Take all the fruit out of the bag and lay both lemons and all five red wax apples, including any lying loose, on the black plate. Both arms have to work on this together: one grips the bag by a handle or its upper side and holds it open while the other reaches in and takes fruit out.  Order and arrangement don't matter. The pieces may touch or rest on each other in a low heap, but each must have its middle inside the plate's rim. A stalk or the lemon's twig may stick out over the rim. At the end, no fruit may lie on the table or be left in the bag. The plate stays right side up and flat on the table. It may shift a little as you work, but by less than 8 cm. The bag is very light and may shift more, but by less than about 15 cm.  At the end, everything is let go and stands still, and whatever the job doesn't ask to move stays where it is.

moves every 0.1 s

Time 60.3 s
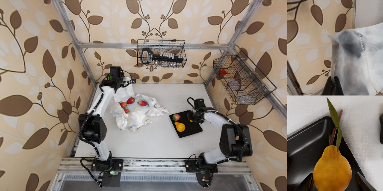C550 R599711364506595531597502475063 L463648418504554584491584447002

R502505496
R501502497
R501500497
R501500498
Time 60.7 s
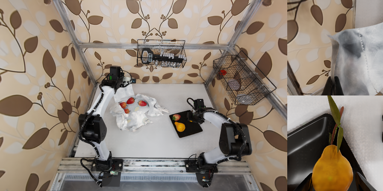C550 R599712364506595530597501476063 L463648418504554584491584447002

R501500498
hold
hold
hold
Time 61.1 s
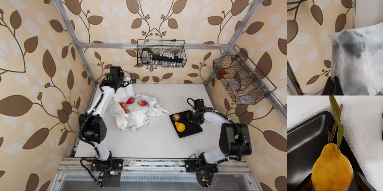C550 R599712363506595529597501476063 L463648418504554584491584447002

hold
hold
R499486500
R499472498
R495447496502499501500
